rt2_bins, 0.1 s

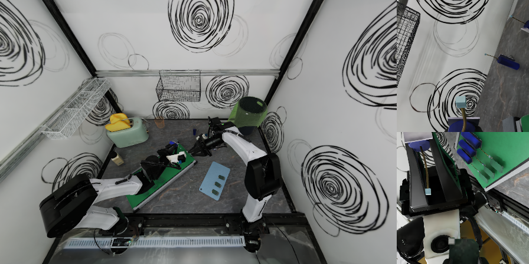R 283 -38 233, -25 87 -43, -34 -50 -80, 22. L 346 61 198, 91 -41 -9, -24 -33 -91, 19. Camera -55 -71 801, 64 0 -77, 0 -100 0

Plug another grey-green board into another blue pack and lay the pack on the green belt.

0 129 130 127 128 128 128 255 128 129 128 128 129 129 255
